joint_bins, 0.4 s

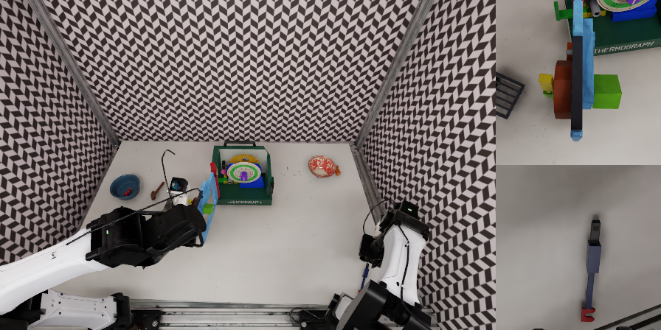R joints -36 67 50 -68 2 -11, 148 -419 112, 4 -8 -100, -43 -90 6, 37. L joints -69 71 81 -73 -38 -51, 193 102 291, 70 -12 -71, -16 -99 2, 32. Camera -109 -52 870, 64 0 -77, 0 -100 0

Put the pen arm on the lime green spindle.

119 139 132 129 129 128 101 128 128 128 128 129 128 91
